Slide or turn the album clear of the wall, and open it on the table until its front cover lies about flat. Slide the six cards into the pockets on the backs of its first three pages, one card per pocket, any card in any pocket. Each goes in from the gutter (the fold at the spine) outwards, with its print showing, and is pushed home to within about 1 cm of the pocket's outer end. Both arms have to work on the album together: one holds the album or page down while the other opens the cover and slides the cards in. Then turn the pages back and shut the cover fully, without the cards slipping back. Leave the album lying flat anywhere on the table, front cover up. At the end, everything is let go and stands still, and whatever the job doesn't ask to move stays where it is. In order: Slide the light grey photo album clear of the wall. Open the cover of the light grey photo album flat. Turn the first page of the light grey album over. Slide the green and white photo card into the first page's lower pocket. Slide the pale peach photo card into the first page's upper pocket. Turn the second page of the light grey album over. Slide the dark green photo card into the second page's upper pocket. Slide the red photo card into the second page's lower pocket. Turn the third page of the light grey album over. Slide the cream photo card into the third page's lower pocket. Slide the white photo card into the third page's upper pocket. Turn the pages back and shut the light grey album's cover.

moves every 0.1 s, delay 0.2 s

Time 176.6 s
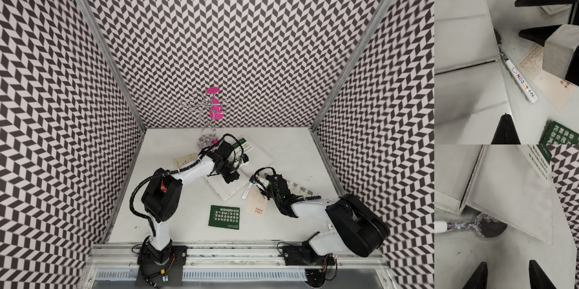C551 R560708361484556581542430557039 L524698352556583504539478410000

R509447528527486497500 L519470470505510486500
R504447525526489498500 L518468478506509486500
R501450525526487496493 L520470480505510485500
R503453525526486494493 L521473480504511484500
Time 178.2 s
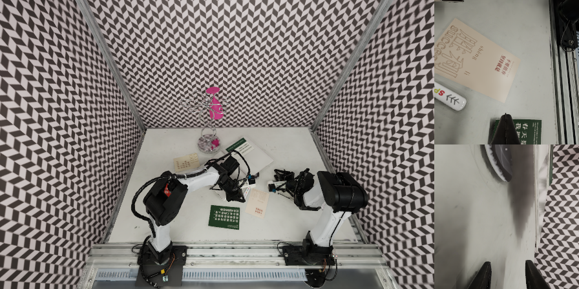C551 R577715372456541580490409541032 L530703326562573470505459409000

R494474523513499496500 L503490504503500497500
R494474522512500496500 L502494503
R495475523512501496500 L500498501
R494475524512501496500
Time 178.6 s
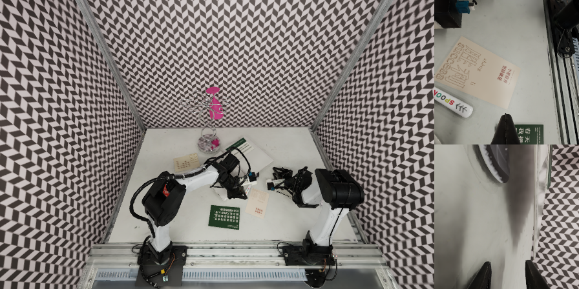C551 R575715375455540580488408538032 L532699328566570473501462407000

R495475523512501497500
R497475520511501497500
R498476517511501497500
R498476516511501497500
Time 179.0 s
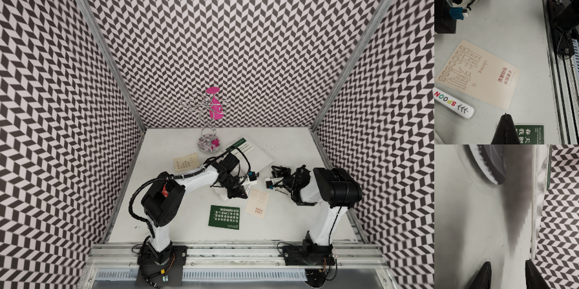C551 R574715378454539580487408537032 L532699328566570473501463407000

R498476516511502497500
R498476516511502497500
R499476514510501497500
R500477512510501498500
